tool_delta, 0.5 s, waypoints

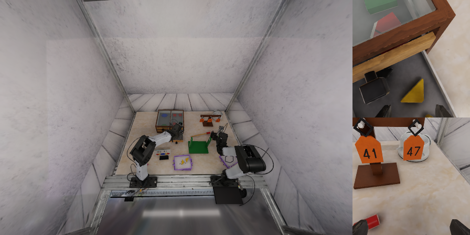R 394 807 503, 25 37 89, 97 -8 -24, 88. L 19 826 494, 25 81 52, 90 0 -44, 46. Camera 902, 0 76 65, 100 0 0

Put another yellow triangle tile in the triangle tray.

L488501523500500500501
